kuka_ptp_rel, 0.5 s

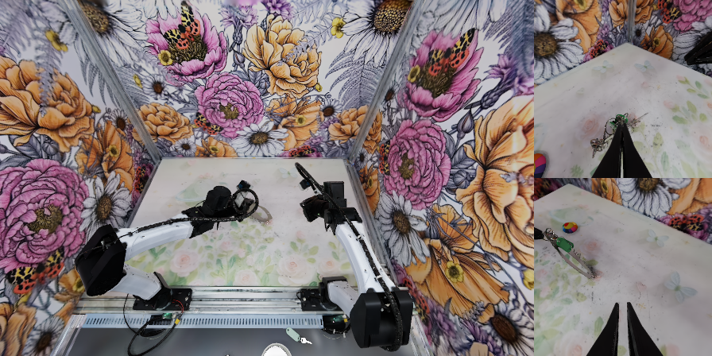R joints 3 62 49 -35 -23 -22, 298 -223 189, 61 42 -67, 56 -83 0, 11. L joints -44 85 51 6 3 1, 313 -12 182, 60 -65 -47, -73 -68 1, 2. Camera -149 -83 875, 65 1 -76, 0 -100 0

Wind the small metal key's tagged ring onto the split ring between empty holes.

R: GRIP(10.8)
L: PTP_REL {A1 -3.57, A2 -2.72, A3 -2.99, A4 -3.64, A5 -3.70, A6 -2.95}
L: GRIP(0.0)
